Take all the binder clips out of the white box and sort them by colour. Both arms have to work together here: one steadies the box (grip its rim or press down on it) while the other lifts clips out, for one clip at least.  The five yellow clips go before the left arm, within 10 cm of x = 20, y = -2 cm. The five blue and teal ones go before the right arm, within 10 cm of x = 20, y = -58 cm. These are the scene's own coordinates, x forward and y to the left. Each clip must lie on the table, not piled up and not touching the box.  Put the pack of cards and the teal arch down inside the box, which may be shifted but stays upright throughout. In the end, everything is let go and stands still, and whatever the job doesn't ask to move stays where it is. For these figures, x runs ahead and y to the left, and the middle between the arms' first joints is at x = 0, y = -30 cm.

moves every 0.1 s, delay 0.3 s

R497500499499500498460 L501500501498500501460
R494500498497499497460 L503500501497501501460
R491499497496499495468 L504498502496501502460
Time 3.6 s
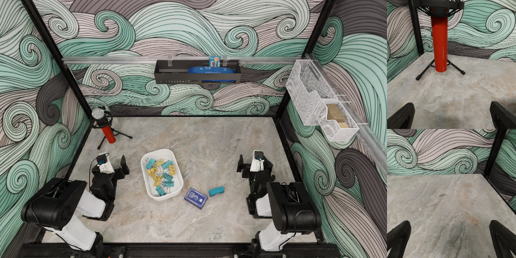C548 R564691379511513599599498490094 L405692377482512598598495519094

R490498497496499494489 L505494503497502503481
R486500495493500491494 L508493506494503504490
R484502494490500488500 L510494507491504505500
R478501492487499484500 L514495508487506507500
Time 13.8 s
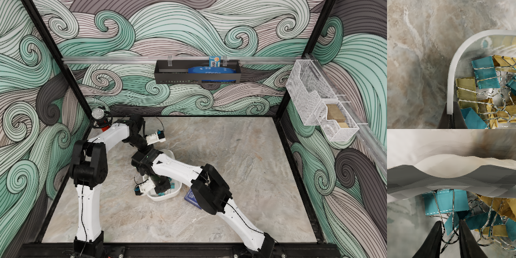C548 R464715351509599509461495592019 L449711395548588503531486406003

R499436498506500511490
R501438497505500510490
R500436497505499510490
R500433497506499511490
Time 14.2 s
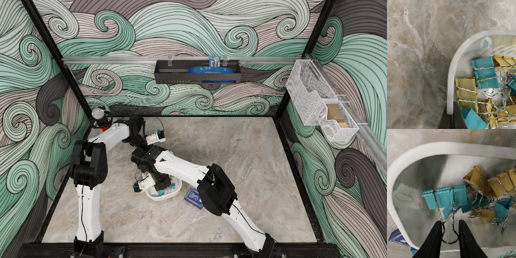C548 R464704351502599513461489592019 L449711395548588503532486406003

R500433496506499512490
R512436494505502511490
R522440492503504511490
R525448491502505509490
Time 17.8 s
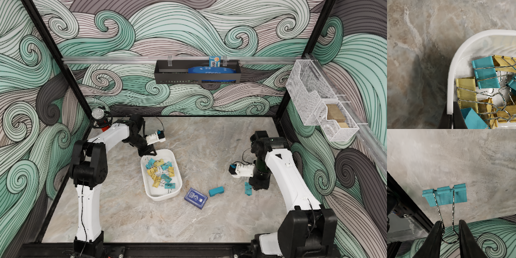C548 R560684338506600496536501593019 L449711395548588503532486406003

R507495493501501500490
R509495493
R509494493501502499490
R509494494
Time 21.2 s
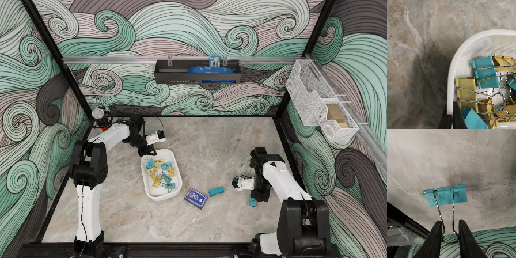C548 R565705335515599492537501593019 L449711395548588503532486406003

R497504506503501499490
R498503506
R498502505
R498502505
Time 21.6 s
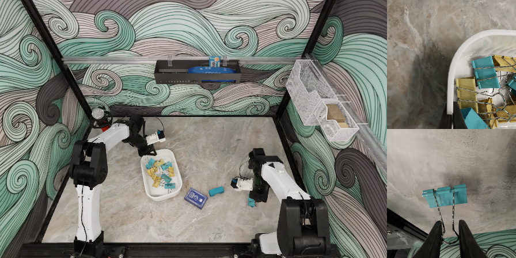C548 R565707335515599494537500593019 L449711395548588503532486406003

R498502504
R499501504
R500501502
hold
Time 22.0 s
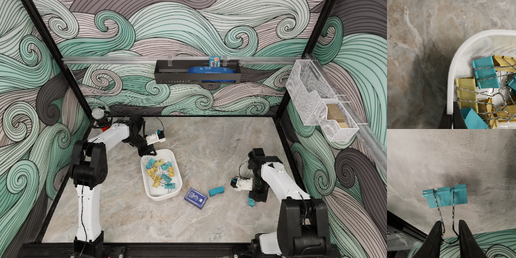C548 R564707336516599495538498593019 L449711395548588503532486406003

hold
hold
hold
R500500500500499500514 L500500500500501500534
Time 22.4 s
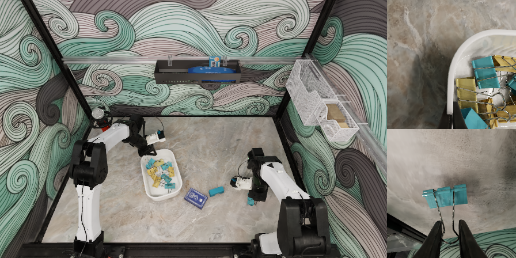C548 R564707337516599496538497592019 L449711395548588503532486406003

R500500499500500500514 L500500500500500500534
R500500500500500500512 L501499500500501499524
L502498500
L503498500
L503498501
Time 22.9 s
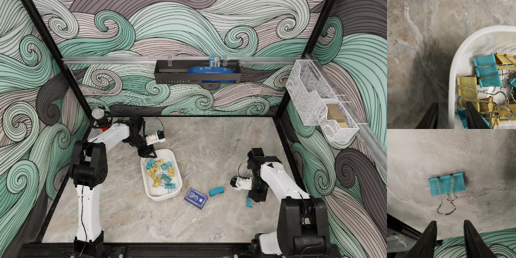C548 R564707337516599496538498592031 L448712395546589503533487406035

R499490499 L502487502
R499480499 L502477503
R497461500 L495462498499496499500
R494445501501500501500 L489453492498491501500
R481450503502499503500 L483460481496486503500
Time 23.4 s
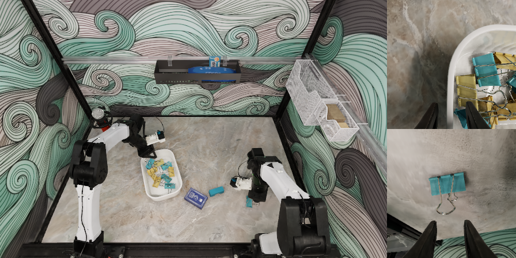C548 R564706336516599495538498593031 L448710394546589502533485407036

R470463501502499505500 L478466477496483505500
R466478498500500506500 L478478476497482506500
R462486502500502508500 L477490475495481507500
R460490507502503509500 L476495477495481507500
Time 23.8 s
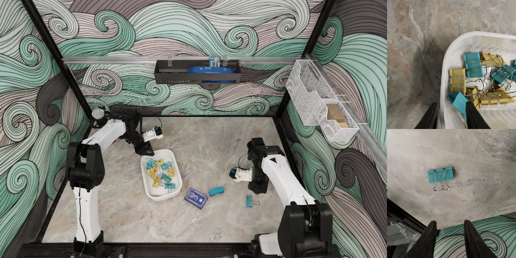C548 R560692341516599501535493593031 L445700391544590504541484410036

R458494511503502509500 L476495480497481507500
R456494513504502509500 L476492481499480507500
R454493517505503510500 L476491481500480507500
R455493519506503511500 L478491483501480507500
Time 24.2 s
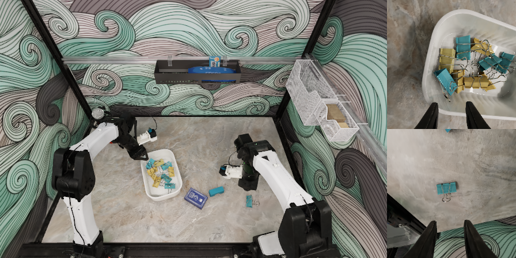C548 R548690342511599502533494594031 L439699381538593502556480420036

R454493520506503511500 L477492484501480506500
R453493520507503511500 L476493483501479507500
R453492520507502511500 L476494484501480506500
R452492521507502511500 L476493483502480507500
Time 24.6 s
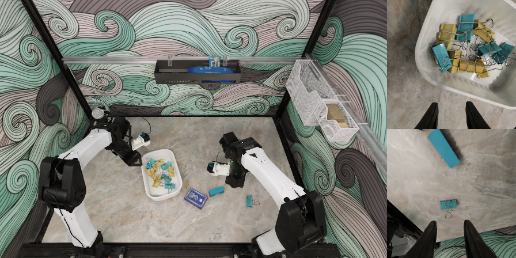C548 R536689346505600506532493594031 L433697372531595505570481431036

R452491522507502512500 L476493483502479507500
R452492522506502511500 L477494483502480507500
R452492521507501512500 L476494482502479506500
R451491521507501512500 L475495481502479506500
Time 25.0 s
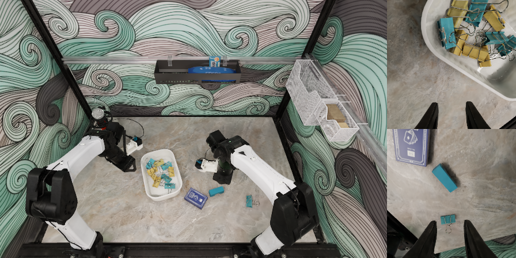C548 R522689350499599510532491594031 L427696364524597508582484445036

R452491521507501512500 L475496481502479506500
R450490522507501512500 L476495480502479507500
R449490523507501512500 L475495479502479507500
R451490522507501512500 L476496478502479506500
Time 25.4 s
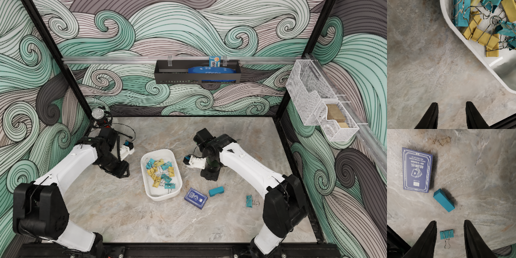C548 R509688355492599515532488594031 L421695357518598512591488461036

R450490522507500512500 L476496479502480506500
R449489522507500512500 L477497480502481506500
R450489522507500512500 L478498482501482506500
R449489522507500512500 L481498484501484505500
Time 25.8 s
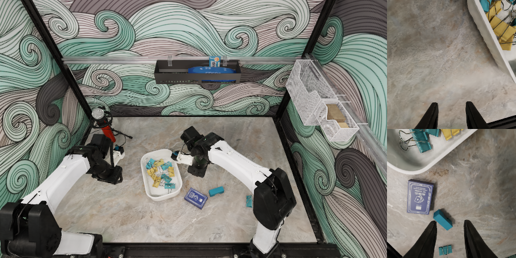C548 R496688360486597520532485594031 L415694350511598516597493478036

R449489522507500512500 L483498487501487505500
R450489522507500512500 L485499490502489504500
R449489522507500512500 L488499494501492504500
R449488522507500512500 L491500497501494503500
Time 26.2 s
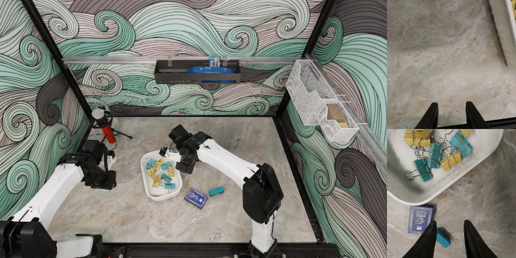C548 R483687364479595525531482593031 L411693344505598517600496491036

R450488522507500512500 L494499500501496503500
R450488522508500512500 L494499501501497502500
R450488522508500511500 L494499501501497502500
R451488522508500511500 L495499501501498502500
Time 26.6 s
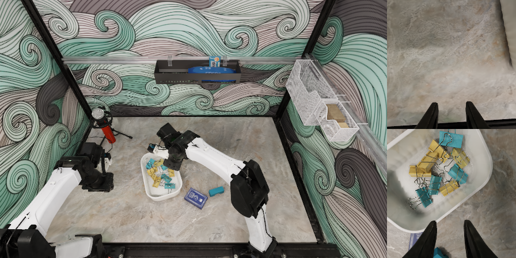C548 R469687369472591529532480593031 L410693342504598518600497496036

R450489523508500511500 L496499501501498502500
R451490523508500511500 L497499501
R455491523508500510500 L498500501
R462498520507501508500
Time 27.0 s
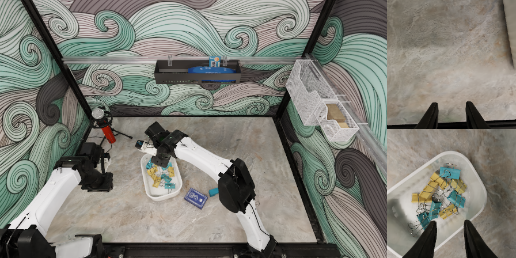C548 R455686373465588533531478592031 L409693342502598518600498498036

R470503517506501506500
R476505516505502505500
R481506514504502505500
R485504513504502505500
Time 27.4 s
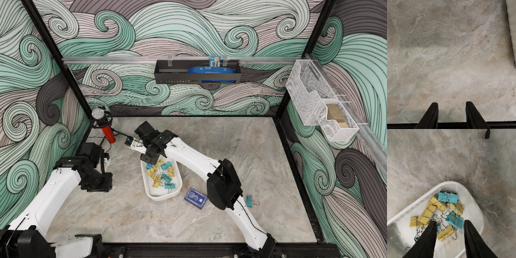C548 R444688378460584536531475592031 L408693342501598518600499498036

R487502512504501504500
R488500511504501504500
R488501510504501504500
R489501510504501504500
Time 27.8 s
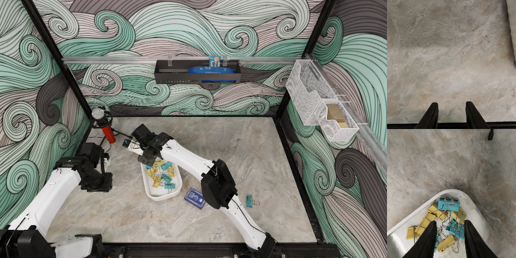C548 R442692379461584537532475591031 L408693343501598518600499498036

R489500510504501504500
R489503510503501504500
R490504509503501503500
R490501508503501504500
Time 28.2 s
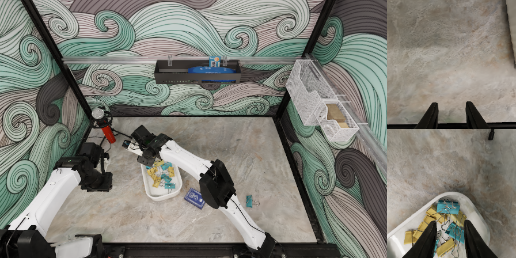C548 R441694380461584538532474591031 L408693343501598519600499498036

R491497508503501504500
R491494508503500505500
R492495508503501504500
R492495507503501504500
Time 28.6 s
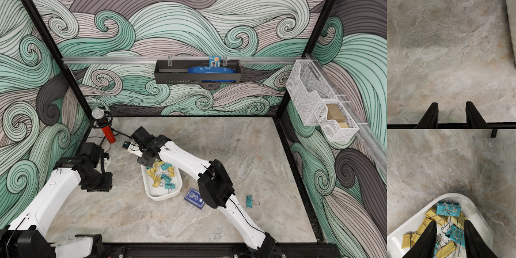C548 R440696380462584538532474591031 L408693343501598519600499498036

R492495507503500504500
R494496505502500503500
R496496504
R498497502
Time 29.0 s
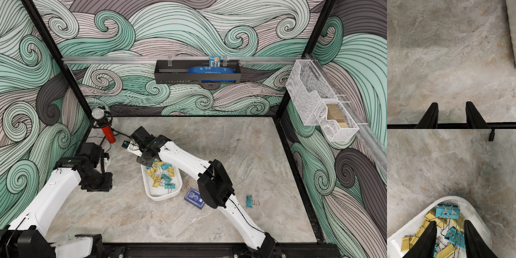C548 R439696381460583539533473591031 L408693343501598519600499498036

hold
hold
R501501499
R502501499
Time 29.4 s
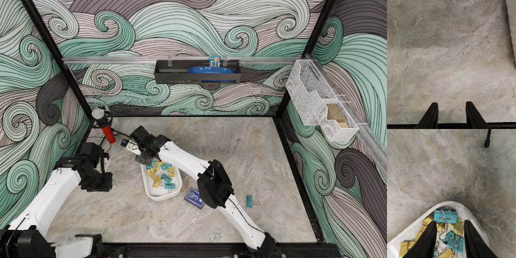C548 R438695382459582540533472590031 L408693343501598519600499498036

hold
hold
R501501499
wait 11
R502508502499501499506
R503515504498501497506
R503523506498501496500
R502527506498501496500
R502526506498501496500
R502517506
